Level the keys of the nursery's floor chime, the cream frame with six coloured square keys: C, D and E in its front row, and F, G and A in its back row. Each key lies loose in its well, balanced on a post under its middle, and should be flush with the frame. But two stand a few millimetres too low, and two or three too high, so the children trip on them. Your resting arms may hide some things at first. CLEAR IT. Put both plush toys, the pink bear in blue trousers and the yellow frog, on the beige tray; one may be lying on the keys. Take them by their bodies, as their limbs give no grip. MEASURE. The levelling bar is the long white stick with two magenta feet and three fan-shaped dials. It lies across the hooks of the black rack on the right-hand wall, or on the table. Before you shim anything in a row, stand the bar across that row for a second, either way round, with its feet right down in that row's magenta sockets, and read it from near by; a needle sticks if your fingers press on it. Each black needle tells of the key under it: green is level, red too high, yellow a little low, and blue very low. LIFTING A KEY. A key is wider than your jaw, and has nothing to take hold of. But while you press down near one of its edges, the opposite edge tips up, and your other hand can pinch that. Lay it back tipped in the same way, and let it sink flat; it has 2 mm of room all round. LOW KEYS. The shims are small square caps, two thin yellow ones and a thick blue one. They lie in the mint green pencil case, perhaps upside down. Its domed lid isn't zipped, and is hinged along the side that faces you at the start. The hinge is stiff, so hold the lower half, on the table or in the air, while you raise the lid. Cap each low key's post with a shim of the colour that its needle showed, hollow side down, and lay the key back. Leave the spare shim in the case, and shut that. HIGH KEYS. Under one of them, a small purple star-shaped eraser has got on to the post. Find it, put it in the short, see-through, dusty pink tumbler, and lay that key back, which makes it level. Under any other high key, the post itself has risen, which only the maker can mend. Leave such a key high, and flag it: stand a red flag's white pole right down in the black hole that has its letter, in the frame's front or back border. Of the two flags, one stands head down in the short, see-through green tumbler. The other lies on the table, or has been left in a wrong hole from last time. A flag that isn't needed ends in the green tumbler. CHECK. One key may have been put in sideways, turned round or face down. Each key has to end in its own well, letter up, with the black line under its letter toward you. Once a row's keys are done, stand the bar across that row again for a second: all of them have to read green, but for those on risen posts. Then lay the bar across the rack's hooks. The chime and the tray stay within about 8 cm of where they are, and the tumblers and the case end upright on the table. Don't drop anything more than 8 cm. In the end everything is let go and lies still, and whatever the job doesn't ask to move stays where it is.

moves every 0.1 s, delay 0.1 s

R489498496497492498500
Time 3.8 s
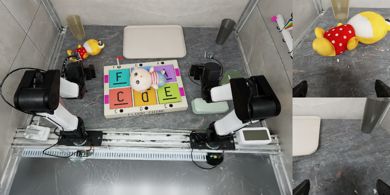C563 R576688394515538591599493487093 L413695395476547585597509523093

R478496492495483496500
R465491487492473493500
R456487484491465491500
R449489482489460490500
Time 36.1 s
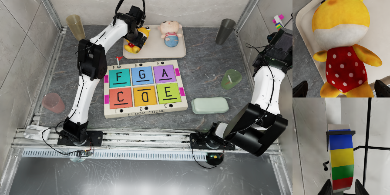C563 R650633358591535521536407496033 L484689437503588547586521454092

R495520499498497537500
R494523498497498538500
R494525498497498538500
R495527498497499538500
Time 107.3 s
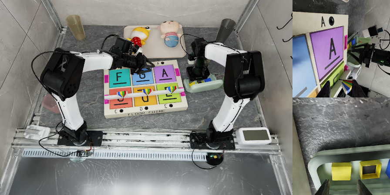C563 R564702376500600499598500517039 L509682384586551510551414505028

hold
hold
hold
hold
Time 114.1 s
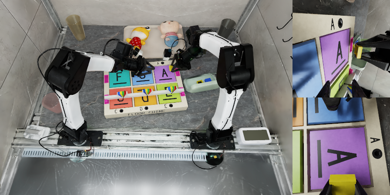C563 R535692389446584498494498600030 L509688385585551510551414506028

R491511494498495505490
R492512494497496504490
R492512494496497504490
R494511494496498503490
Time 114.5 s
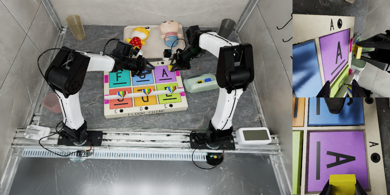C563 R533692389444583497491497600030 L509688385585551510551414506028

R497509494497499502490
R499504496
hold
hold
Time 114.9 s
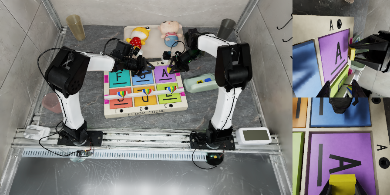C563 R532695388443582494490499599030 L509688385585551511551414506028

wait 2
R500503500 L502502500
R500507500 L504504501
R500507500 L504504501
R500508500 L505504500
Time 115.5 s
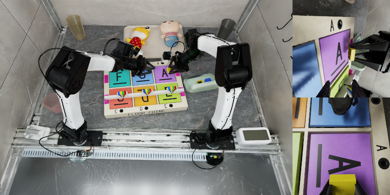C563 R532695388442582495490499599030 L509689385585551510551414506028

R500510500 L506503501
R500510500 L506501502
R500511499 L507501503
R499511500 L507501503
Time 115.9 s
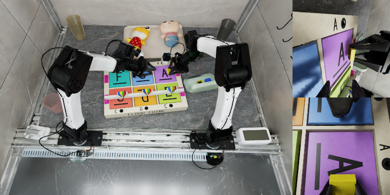C563 R532698388442582495490499599030 L511691385585552509552415507028

R499511500 L507500503
R500509500 L506500503
R500506500 L504498503
R500503500 L503497503
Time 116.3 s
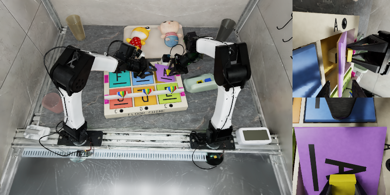C563 R532700388442582495489499599030 L512692385585552509552415507028

R500502500 L502497502
R500503500 L502497502
R500502500 L502497502
R500502500 L502498501
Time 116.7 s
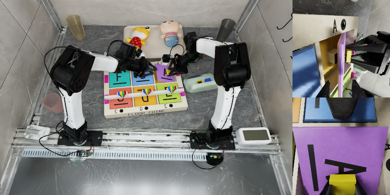C563 R532700388442582495489499599030 L512691386585552510551414507028

R500502499 L502498501
hold
hold
hold
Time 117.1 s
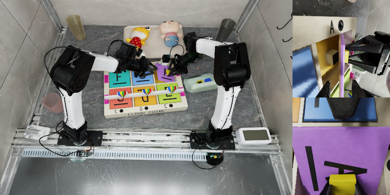C563 R532700388442582495489499599030 L513691386585551510551414506028

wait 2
L504502500500500502500
L507504501499500503500
L510506501499500503500
L508509499498500503500
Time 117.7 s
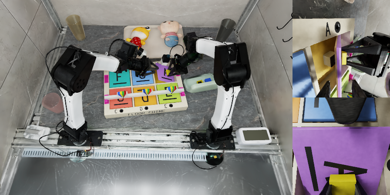C563 R532700388442582495490499599030 L515690387585551511551414504028

L506511498497500503500
L502509498497499502500
L503508499
L503507499
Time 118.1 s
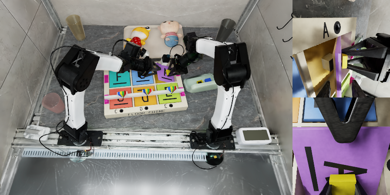C563 R532700388442582495490499599030 L517692387584553510552415505028

L506508500
L506506501
L504503501
hold
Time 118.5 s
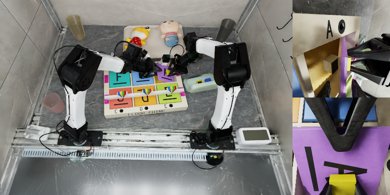C563 R532700388442582495490499599030 L519695386584554510553416507028

hold
hold
hold
L499500500500500500472
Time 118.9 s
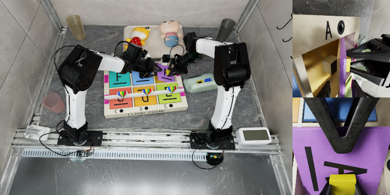C563 R532700388442582495490499599030 L519694386584553510553415507028

L499500500500500500472
L499500500500500500490
L499500500500500500493
L499500500500500500493
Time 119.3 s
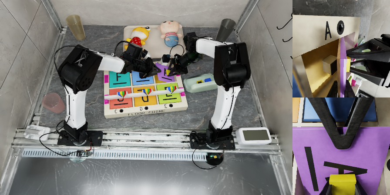C563 R532700388442582495490499599030 L519694387584553510553415506008

L499501500500500500493
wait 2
R504488500
R508475500
R516465501498499498490 L497492500
R524455506500499497490 L494484499
R518456511499498488490 L489472498
R513466507495497479490 L485460495
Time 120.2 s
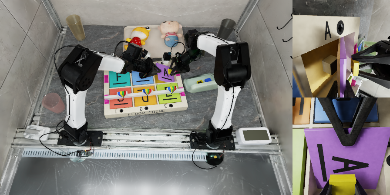C563 R536693388447584491489504599030 L519694386584554510553416507008

R507477502495497482490 L474455491
R505493495493498488490 L467454486
R497508491493500486490 L455467475501503499493
R485513500496501483490 L445483464500503500493
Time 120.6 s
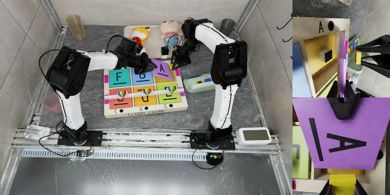C563 R536689387461591484486511598030 L510682385584553513553415507008

R478516506498501483490 L441494457498504500493
R475517507498501485490 L441496455499504500493
R490517505495503489490 L452492461500505499493
R501516505494504493490 L461491465501506498493
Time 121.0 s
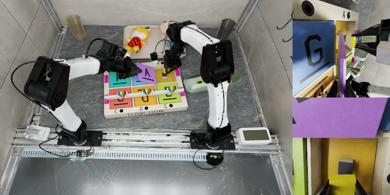C563 R526697387477595478484518597030 L489682376582556513555417510008

R508512505494504496490 L479492474501506498493
R508509505496503498490 L490495479500506498493
R507505506498503499490 L498496484500505498493
R507504506498503499490 L500495487500504497493
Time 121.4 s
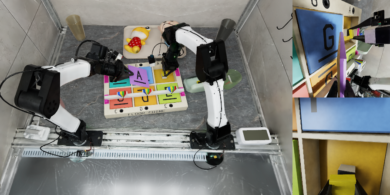C563 R527700386479594474486523596030 L484681372582556512555417508008

R506504506498503499490 L500494489500504497493
R507504506498503499490 L501493490500504497493
R507505506498502499490 L501493492501503498493
R507504506 L500495495
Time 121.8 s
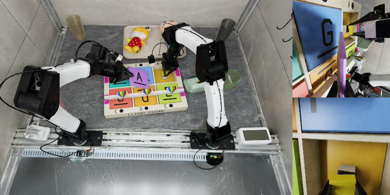C563 R527700386479594474486524596030 L484681370583554510554416507008

R506504506 L499499497
R506504506
R506505505 L499502500
R505505505
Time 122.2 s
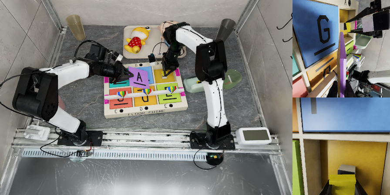C563 R527700386478593471488526596030 L484680369584553509553415505008

R505504505
R504504504
R504504504
R504504504
R504504504
R503504504
R503504504
R503504504
R503504504
R503504504
R503504504
R505501507503500498490
R508499510505501497490
R508499510504501497490
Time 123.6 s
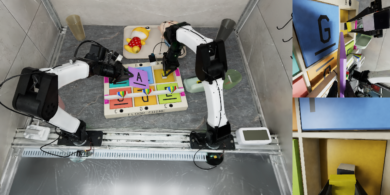C563 R529701388480594473489525596030 L484680369584553509553416506008

R502496506503500499490
R495495501
R493498500
R493497499
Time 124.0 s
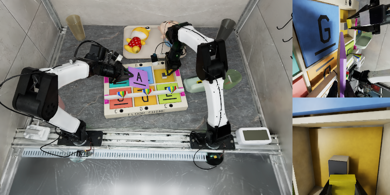C563 R531702389481595474490525596030 L484680369584554509553416506008

R493499499
R493500500
R493500500
R493500500
R493500500
R493500499
R494500499
R495500499
R495500499
R495500499
R495500499
R495500499
R495500499
R495500499
R495500499
R495500499
R495500499
R490499496501498502490
R485498494501496502490
R482498492501495502490
R480498490501495502490
R480499490501495502490
R480500489500495502490
R479502488499496503490
R479505488500496502490
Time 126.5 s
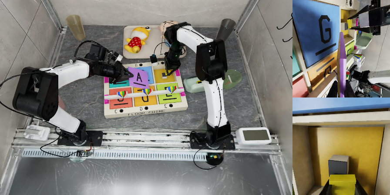C563 R531702389485596476489523597030 L484680369584554509553416506008

R479507488502496501490
R480508488505497498490
R481510488507498496490
R482511489509498494490
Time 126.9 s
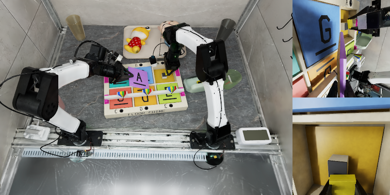C563 R531702389491598482489516598030 L484680369584554509553416506008

R483512490511498494490
R484512491512499493490
R485513492512500493490
R485513492507500496490
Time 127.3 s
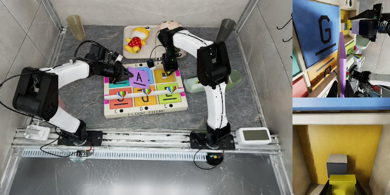C563 R531701389503600498489502599030 L484680369584554509553416506008

R485513492
R485514492498499503490
R485514492497499504490
R485514491497499504490
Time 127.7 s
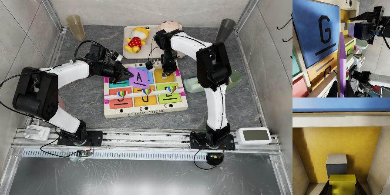C563 R531701389507600502489498599030 L484680369584554509553416506008

R485514492497499504490
R485514492497499504490
R485514491497499505490
R485514492497499505490
R485514492497499505490
R485514492497499504490
R485514491497499504490
R485514491497499505490
R500500500500500500490
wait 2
R496501498
R496501498
R496501498
R497500498
R498500499
hold
R499493499
R499486499
R498482499498500503490
R497478500497500506490
R494476499494500511490
R492476497491500515490
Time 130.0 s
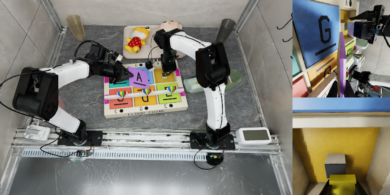C563 R531700390507600501490500599030 L484680369584554509553416506008

R492478495488499517490
R491480492487499519490
R488479490486498520490
R487478488486498520490
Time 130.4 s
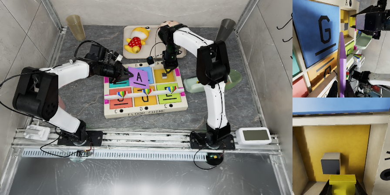C563 R530699391494599491491508599030 L484680369584554509553416506008

R487477490490497517490
R490478489493498513490
R491478489496498510490
R492479492498498508490
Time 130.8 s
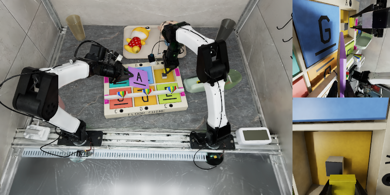C563 R529699390486598485490514598030 L484680369584554509553416506008

R493479493498499507490
R494479493498499507490
R495480495499499506490
R496483498501500504490
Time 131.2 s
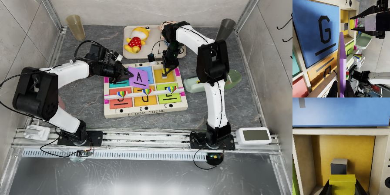C563 R528698389483597482488516598030 L484680369584554509553416506008

R498486500502500503490
R499488501503500502490
R500490502
R500494502
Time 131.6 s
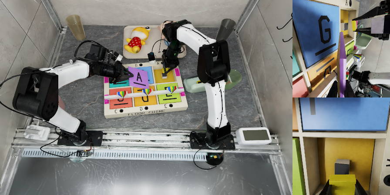C563 R527695388480596482487516598030 L484680369584554509553416506008

hold
R501503501
R501503500
R500503500
R501503500
R501503500
R501503500
R501503501
R501503500
R501503500
R502507500498500499490
